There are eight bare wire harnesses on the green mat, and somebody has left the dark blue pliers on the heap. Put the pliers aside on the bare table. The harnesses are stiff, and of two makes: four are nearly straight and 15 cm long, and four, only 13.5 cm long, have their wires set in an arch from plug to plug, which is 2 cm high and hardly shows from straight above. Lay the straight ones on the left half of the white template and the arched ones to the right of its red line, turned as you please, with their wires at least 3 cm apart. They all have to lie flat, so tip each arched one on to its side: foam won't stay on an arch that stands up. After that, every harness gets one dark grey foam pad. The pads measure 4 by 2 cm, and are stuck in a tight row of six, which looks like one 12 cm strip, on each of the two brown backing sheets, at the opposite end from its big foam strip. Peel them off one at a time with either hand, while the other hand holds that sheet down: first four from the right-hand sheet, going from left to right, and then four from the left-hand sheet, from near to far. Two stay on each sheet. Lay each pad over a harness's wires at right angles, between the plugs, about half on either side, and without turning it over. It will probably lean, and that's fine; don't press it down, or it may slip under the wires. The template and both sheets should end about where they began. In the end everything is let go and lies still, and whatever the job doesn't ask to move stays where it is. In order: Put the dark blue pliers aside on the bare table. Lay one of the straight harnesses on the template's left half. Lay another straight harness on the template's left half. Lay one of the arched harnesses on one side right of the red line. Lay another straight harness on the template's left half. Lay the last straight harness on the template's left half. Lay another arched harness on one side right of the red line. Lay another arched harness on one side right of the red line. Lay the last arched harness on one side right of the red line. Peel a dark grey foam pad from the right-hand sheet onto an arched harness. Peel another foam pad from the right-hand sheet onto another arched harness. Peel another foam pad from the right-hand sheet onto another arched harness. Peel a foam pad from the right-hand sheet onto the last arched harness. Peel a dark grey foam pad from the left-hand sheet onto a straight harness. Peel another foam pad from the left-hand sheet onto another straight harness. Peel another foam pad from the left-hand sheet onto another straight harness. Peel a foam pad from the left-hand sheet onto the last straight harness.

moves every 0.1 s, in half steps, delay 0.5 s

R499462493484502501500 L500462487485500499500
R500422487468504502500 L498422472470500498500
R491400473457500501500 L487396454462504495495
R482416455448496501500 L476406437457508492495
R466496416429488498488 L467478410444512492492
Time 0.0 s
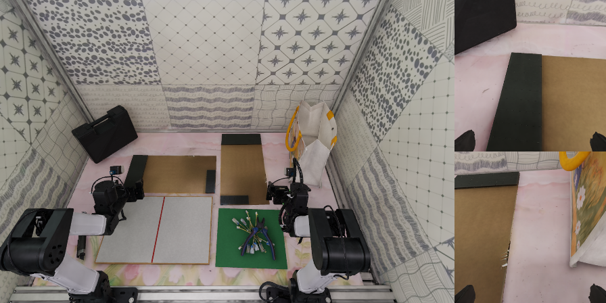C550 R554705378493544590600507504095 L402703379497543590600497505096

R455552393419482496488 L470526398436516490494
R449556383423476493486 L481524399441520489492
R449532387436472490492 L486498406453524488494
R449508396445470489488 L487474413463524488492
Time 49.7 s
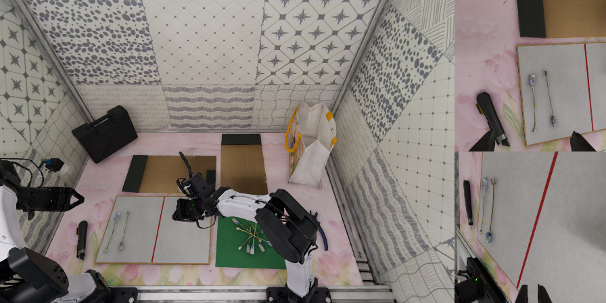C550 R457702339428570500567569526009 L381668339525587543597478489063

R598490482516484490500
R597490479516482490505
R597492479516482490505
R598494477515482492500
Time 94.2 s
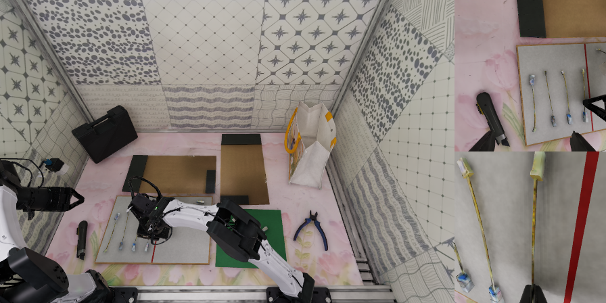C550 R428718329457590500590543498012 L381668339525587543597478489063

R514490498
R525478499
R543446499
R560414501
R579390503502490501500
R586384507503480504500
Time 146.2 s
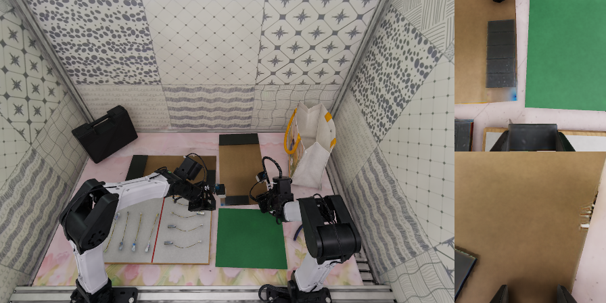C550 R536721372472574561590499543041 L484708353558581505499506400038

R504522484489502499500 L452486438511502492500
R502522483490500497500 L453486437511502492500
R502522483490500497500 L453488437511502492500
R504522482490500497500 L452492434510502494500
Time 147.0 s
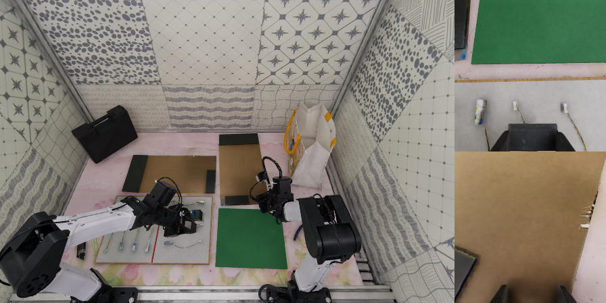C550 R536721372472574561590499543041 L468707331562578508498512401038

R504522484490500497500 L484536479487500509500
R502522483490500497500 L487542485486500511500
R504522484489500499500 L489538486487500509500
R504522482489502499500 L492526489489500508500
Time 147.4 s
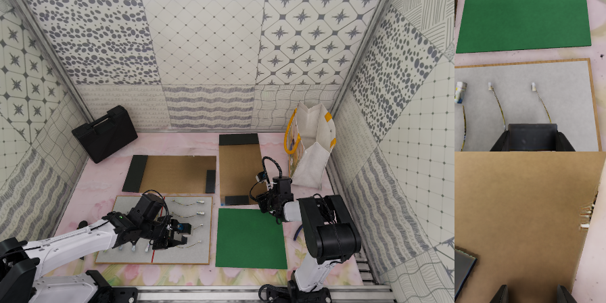C550 R536721372472574561590499543041 L462707322563577510498514401038

R504522482490502497500 L495520493493500505500
R502522483490500497500 L496518496493500505500
R504522484490500497500 L498514499494500504500
R504522482489500499500 L499512502494500504500
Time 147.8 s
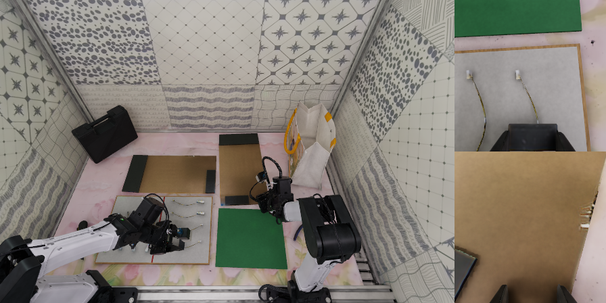C550 R536721372472574561590499543041 L460713320558581504497507400038

R504522482489500499500 L501508503
R502522483489500499500
R502522483490500497500 L501496503
R502522483490500497500 L503494504
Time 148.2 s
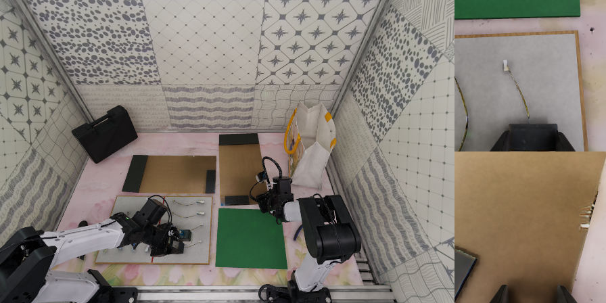C550 R536721372472574561590499543041 L459717318555584499496501400038

R504522482487502498500 L503494504
R504522482489502499500 L503494504
R504522482489500499500 L503494504
R504522482490500497500 L503494504
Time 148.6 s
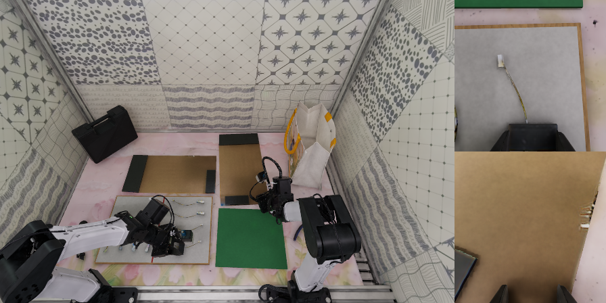C550 R536721372472574561590499543041 L459719318553585497496499400038

R504522482488500496500 L503494504
R502522483488500496500 L501494503
R504522482489500499500 L501496503
R504522482489500499500 L501496503
R504522482489502499500
R502522483488500496500
R502522483488500496500
R504522482490500497500
R504522482489502499500
R504522482489500499500
R503522481489500499500 L498500504499500502500
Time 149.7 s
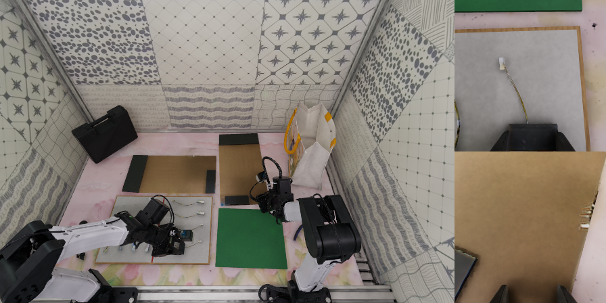C550 R536721372472574561590499543041 L460718318554584497496500400038

R503522481490500497500 L497498505
R502522483488500496500 L497498505497500501514
R504522482488502496500 L495502502496498503513
R504522482487502498500 L493506496496498503508
R504522482489500499500 L493506496496498504500
R504522482489500499500 L491508496496498504500
R504522484489500499500 L493506496496498504500
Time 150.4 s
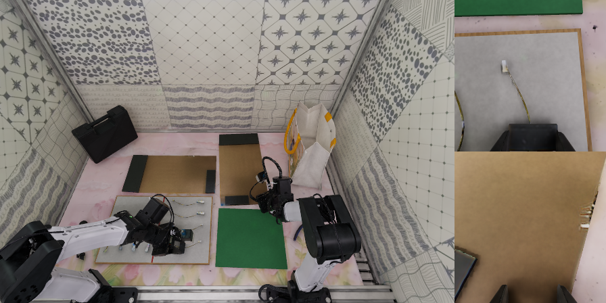C550 R536721372472574561590499543041 L460717319555583498495501400042

R502522483490500497500 L495486497504498496500
R502522483488500496500 L496464498514500489500
R502522483488500496500 L505438507525500481500
R504522482489502499500 L510428512531500478500
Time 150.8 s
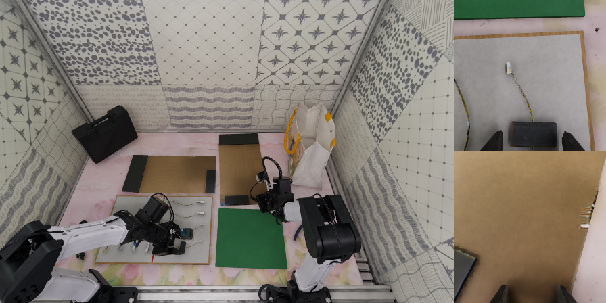C550 R536721372472574561590499543041 L460717319555583498496501400050

R504522482489500499500 L526456529521500486500
R504522484489500499500 L539484544510498494500
R502522483490500497500 L554502562500498500500
R502522483488500496500 L565496577
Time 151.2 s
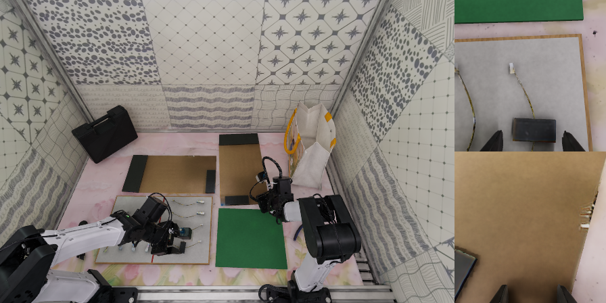C550 R536721372472574561590499543041 L460711321559580504496508400050

R504522484490500497500 L569488581505496498505
R504522482489500499500 L568492579503496499505
R504522482489500499500 L565498575502496501505
R502522483489500499500 L562504573499496502500
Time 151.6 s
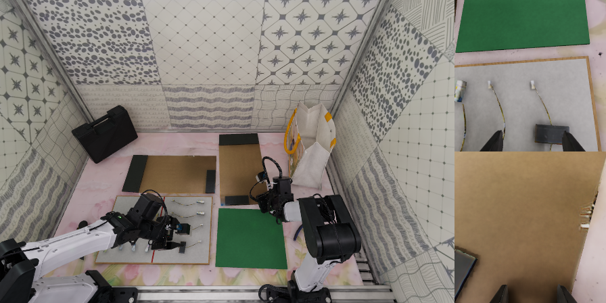C550 R536721372472574561590499543041 L464708325562578508497512401050

R502522483488500496500 L559506570498496504500
R502522483488500496500 L558508567496494504500
R504522484490502497500 L557510564495494506500
R504522482489502499500 L557514562495496506500
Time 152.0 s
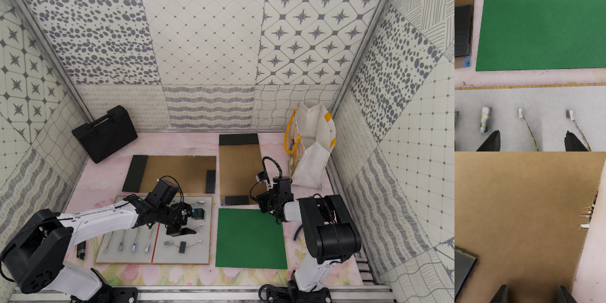C550 R536721372472574561590499543041 L475707338562578508497512401055

R504522482489500499500 L555516561492496507505
R504522482490500497500 L553518560491496509505
R502522483490500497500 L551524554491494509500
R502522483490500497500 L546530547488496510500
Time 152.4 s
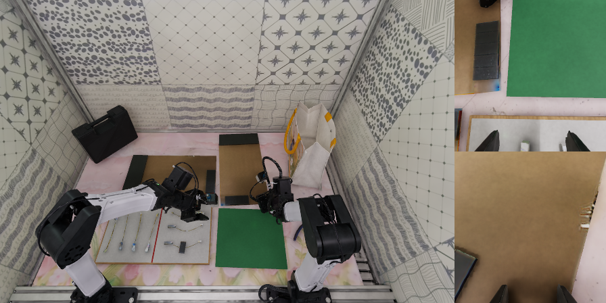C550 R536721372472574561590499543041 L485706351562578508498512401056

R504522484489500499500 L530532529488496510500
R504522482489500499500 L519540512488496510500
R504522484489500499500 L507544499490496511500
R502522483488500496500 L507548499490498511500
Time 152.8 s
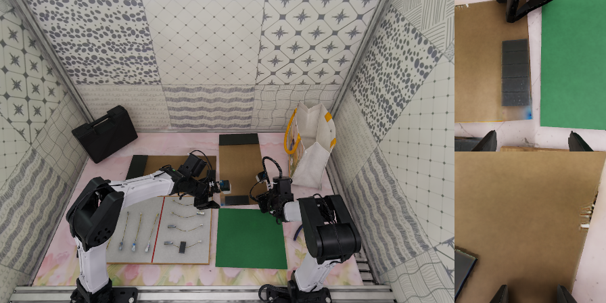C550 R536721372472574561590499543041 L494707363562578508499510401060

R502522483488500496500 L510548503491498509500
R503522481488500496500 L511538501494498508500
R504522482489502499500 L506532496495498506500
R504522482489502499500 L506528496497498505500
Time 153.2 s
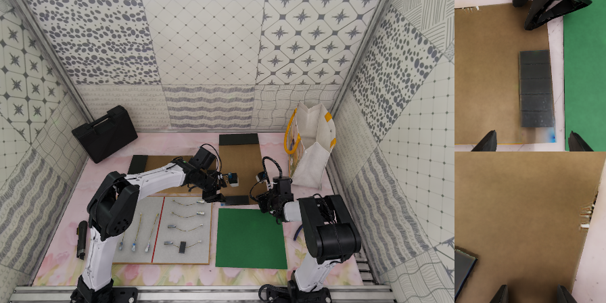C550 R536721373471574561590499543041 L498710368559580505500506400060

R504522482490500497500 L506528496497498505500
R503522481488500496500 L505532498497498505500
R503522481488500496500 L507532499497498505500
R504522482490502497500 L507530499497498505500
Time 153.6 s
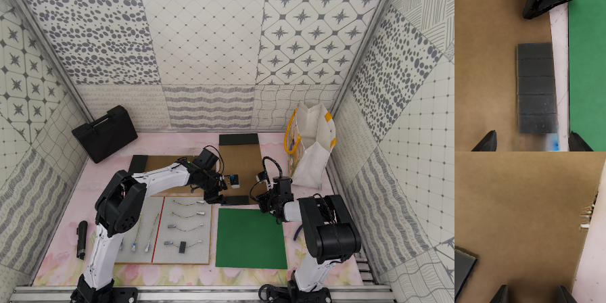C550 R536721373471574561590499543041 L499715368557582502500502400060

R504522482490502497500 L507528499
R504522482490500497500 L507526499
R504522482488500496500 L507524499
R504522482488500496500 L507520499
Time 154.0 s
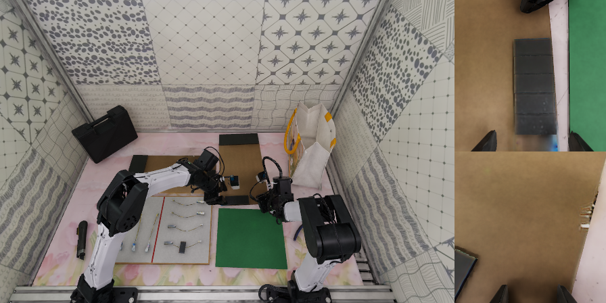C550 R536721373471574561590499543041 L498717368556583501500501400060

R504522482487500498500 L507518499
R504522482489500499500 L509516500
R504520484490500497500 L507516499
R502522483488500496500 L506514501
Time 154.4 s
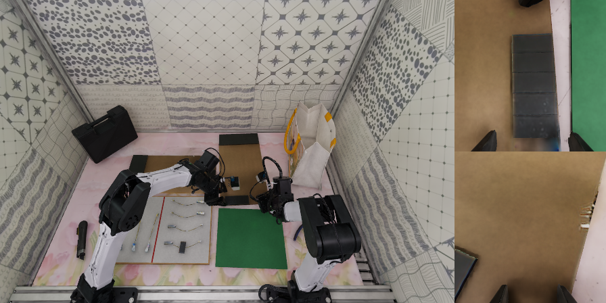C550 R536721373471574561590499543041 L498719368556583500500500400060

R502522483488500496500 L505508503
R504520484490500497500 L502502505
R504522482488502496500 L502498505
R504522482487502498500
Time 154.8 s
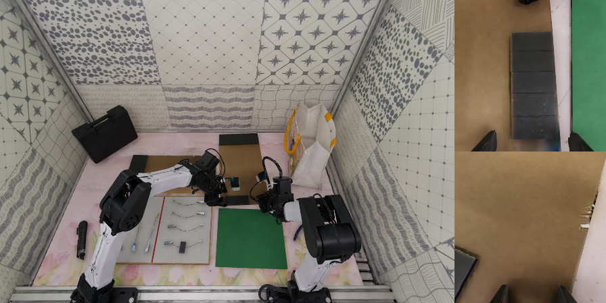C550 R536721373471574561590499543041 L499719368555583500500500400060

R504522482490500497500
R504522482488500496500
R504522482488500496500
R504522482489500499500
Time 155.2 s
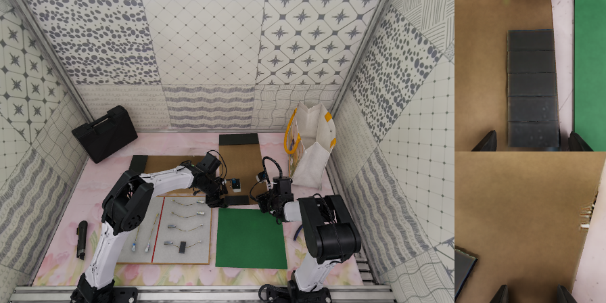C550 R536721373471574561590499543041 L499721368554584501501500400060

R504522482489500499500 L498502495
R502522483488500496500 L497504492
R502522483488500496500 L497504492497500501472
R504522484488500496500 L497504492497500501472
R504522482487502498500 L496504491497500501485
R504522482488502496500 L496504491497500501494
R504522482488500496500 L496504491497502501495
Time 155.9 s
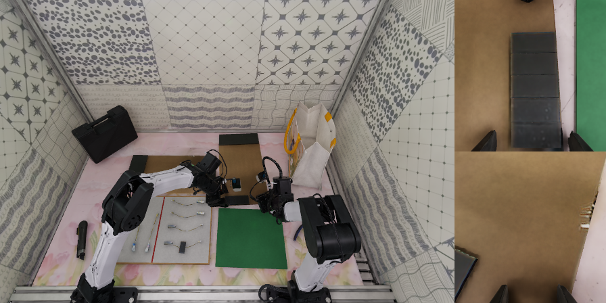C550 R536721373471574561590499543041 L500721368555584501501501400060

R504522482488500496500 L496504491497502501495
R504522482488500496500 L496494491500502500505
R504522482487502498500 L496482491
R504522482487502498500 L496472491504502497500
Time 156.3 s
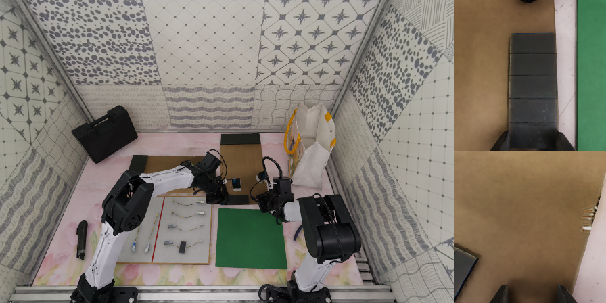C550 R536721373471574561590499543041 L500721368555584501501501400038

R504522482488500496500 L496460491
R504522482488500496500 L492428489508502493500
R504522482488500496500 L487398491512500488500
R504522482488502496500 L468392475514498489500
R504522482488502496500 L455400469515496487500
R504522482488500496500 L444430459512496490500
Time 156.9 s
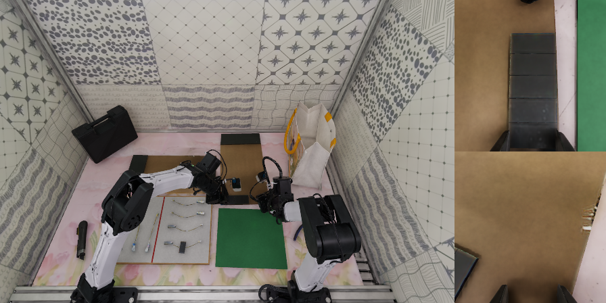C550 R536721373471574561590499543041 L500721368555583502501501400038

R504522482488500496500 L443456458511494492500
R504522482488500496500 L444472461511492492500
R504522482488502496500 L442474464511490492500
R504522482488502496500 L444470470511490492500
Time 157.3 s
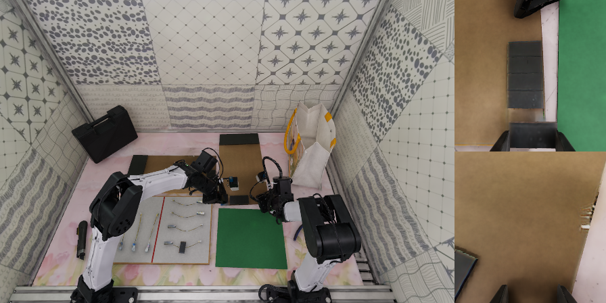C550 R536721373471573561590499543041 L496710363558582505501505400038

R504522482488502496500 L446468473513490491500
R504522482488500496500 L447470472513490491500
R504522482488500496500 L444474468513490493500
R504522482488500496500 L443478467510490494500
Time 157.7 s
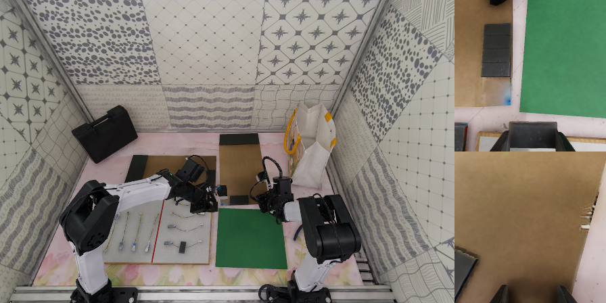C550 R536721373471573561590499543041 L485709351558581505503504400038

R504522482488502496500 L443480467510490494500
R504522482488502496500 L446494469506490496500
R504522482488502496500 L453504472504492497500
R504522482488500496500 L469504487503492499500
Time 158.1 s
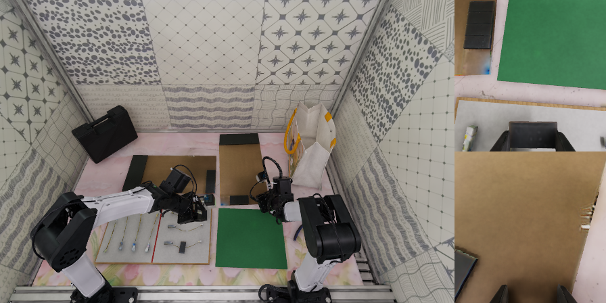C550 R536721373471573561590499543041 L476708343559580508506506400038

R504522482488500496500 L482512500502494501500
R504522482488500496500 L495512511499496502500
R504522482488502496500 L497514514
R504522482488502496500 L496520513496496503500
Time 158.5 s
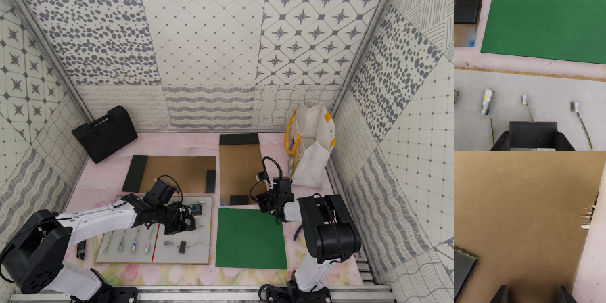C550 R536721373471573561590499543041 L467709335559580510509506401038

R504522482488500496500 L497514514498496504500
R504522482488500496500 L497510514
R504522482488500496500 L499508515499496502500
R504522482488502496500 L501506516499496502500
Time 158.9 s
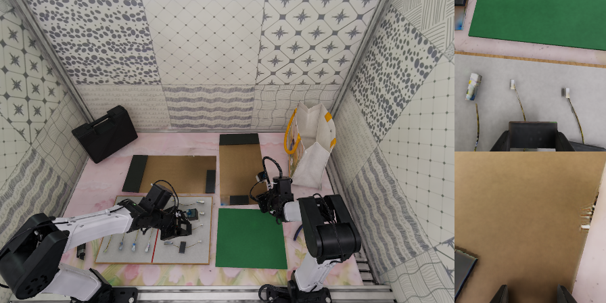C550 R536721373471573561590499543041 L465713333557582508510503401038

R504522482488502496500 L501502516
R504522482488502496500 L502500519
R504522482488500496500 L504498520502498501500
R504522482488500496500 L504496520
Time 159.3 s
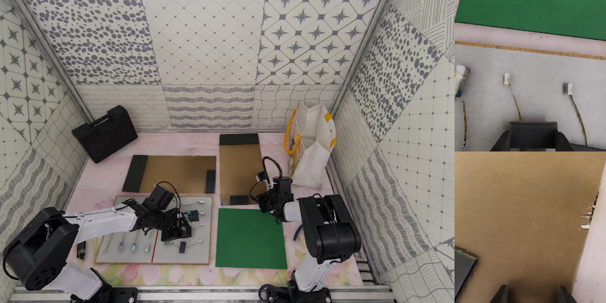C550 R536721373471573561590499543041 L464716332555583506511500401038

R504522482488500496500 L504494520
R504522482488502496500 L500494518
R504522482488500496500 L501494516
R504522482488500496500 L501492516
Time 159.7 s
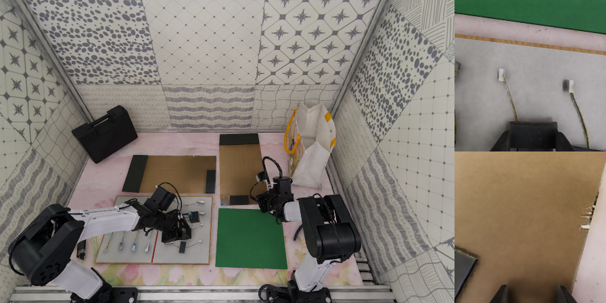C550 R536721373471573561590499543041 L464719332554584504511498401038

R504522482488500496500 L501492516
R504522482488502496500 L499494515
R504522482488500496500 L497496510
R504522482488502496500 L498498504
R504522482488500496500
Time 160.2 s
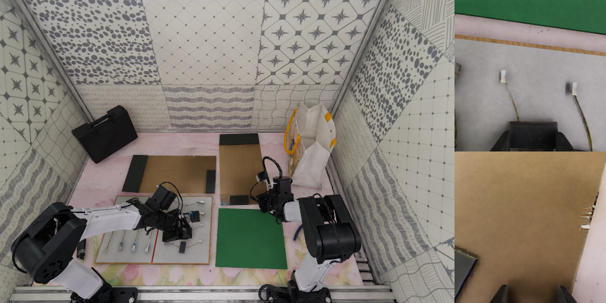C550 R536721373471573561590499543041 L464719333554584504511498401038

R504522482488502496500
R504522482488500496500
R504522482488500496500
R504522482488500496500 L501498498500500500514
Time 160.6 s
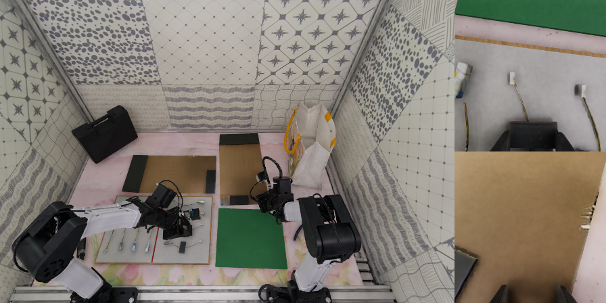C550 R536721373471573561590499543041 L464718335554584505512499401038

R504522482488502496500 L501498498501500498513
R504522482488502496500 L500498500501500498508
R504522482488502496500
R504522482488500496500
R504522482488500496500
R504522482488500496500 L501480498507500495500
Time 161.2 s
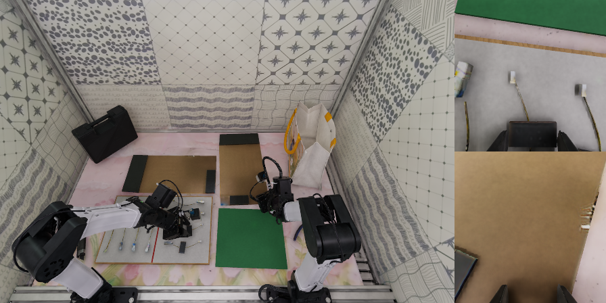C550 R536721373471573561590499543041 L464718335553584505512499401050

R504522482488502496500 L501460498513500491500
R504522482488502496500 L510436507521500486500
R504522482488500496500 L520422514524502483500
R504522482488500496500 L538448528517502488500
R504522482488500496500 L553472542510504494500
R504522482488502496500 L570488553504504497500
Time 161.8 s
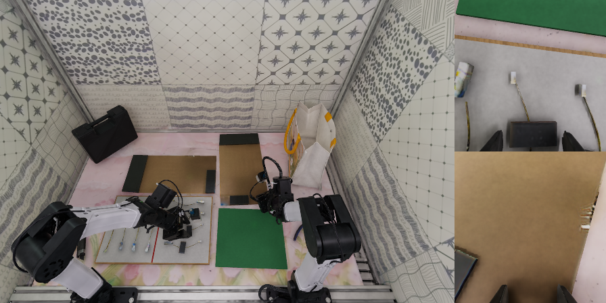C550 R536721373471573561590499543041 L464716335555583507512501401050

R504522482488502496500 L573500556500504500500
R504522482488500496500 L571504555499502502506
R504522482488500496500 L569506554497502501506
R504522482488500496500 L568508552496502503505
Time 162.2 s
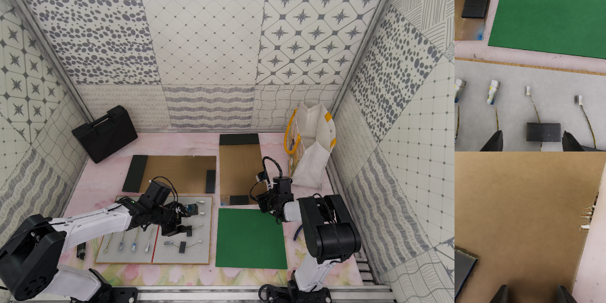C550 R536721373471573561590499543041 L468706338560578515511510401050

R504522482488500496500 L566512546494502504500
R504522482488502496500 L564514543493502505500
R504522482488502496500 L563516540493504505500
R504522482488500496500 L563518540490504506500
